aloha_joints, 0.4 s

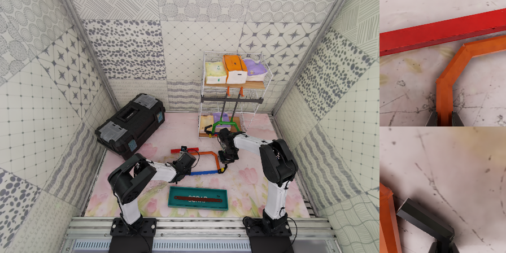R joints 24 115 75 -49 1 16, 327 -159 16, 1 0 -100, 13 -99 0, 13. L joints -45 102 42 4 -25 -29, 313 90 15, 64 -7 -77, -12 -99 -1, 15. Camera -119 62 894, 63 -1 -78, 0 -100 1
[-0.782, 1.782, 0.736, 0.070, -0.433, -0.515, 0.16, 0.420, 2.006, 1.311, -0.860, 0.013, 0.283, 0.14]

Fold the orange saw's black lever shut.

[-0.781, 1.782, 0.736, 0.070, -0.431, -0.513, 0.00, 0.418, 2.003, 1.307, -0.858, 0.015, 0.283, 0.34]
